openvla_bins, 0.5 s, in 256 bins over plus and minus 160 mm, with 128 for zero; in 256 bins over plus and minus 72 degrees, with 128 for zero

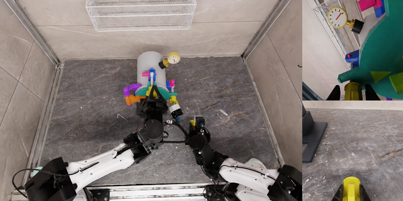R 195 115 800, -3 -61 79, 100 -3 1, 21. L 5 -32 631, -3 -90 44, -40 41 82, 31. Camera 838, 0 -45 -89

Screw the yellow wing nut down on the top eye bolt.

128 128 128 128 128 128 28 125 129 127 128 144 119 151
